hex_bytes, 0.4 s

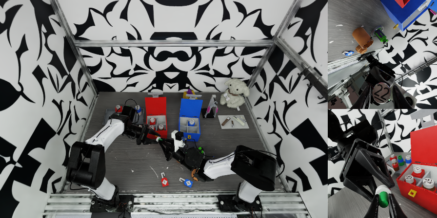R -2 716 373, -77 0 64, 60 35 72, 13. L -27 717 388, 90 42 -11, 38 -63 68, 31. Camera 892, 1 78 63, 100 -1 0

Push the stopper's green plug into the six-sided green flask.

800800800800800800E928008008008037FE7F5CD6
